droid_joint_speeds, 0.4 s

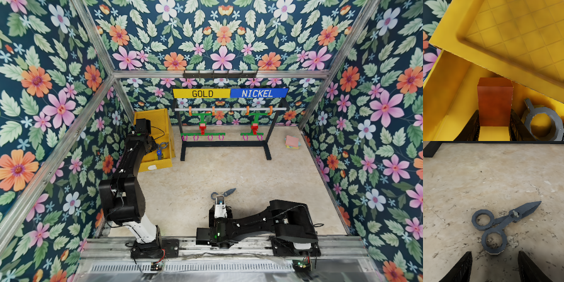R joints 88 111 62 -38 58 86, 157 23 54, 84 0 -54, 0 -100 1, 52. L joints 6 96 83 -46 -14 -24, 414 396 175, 45 31 -84, 57 -82 0, 28. Camera -117 68 886, 63 -1 -77, -1 -100 0

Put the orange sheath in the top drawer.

[0.00, 0.00, 0.00, 0.00, 0.00, 0.00, 0.40, 0.00, -0.01, -0.01, 0.00, 0.00, 0.00, 0.74]
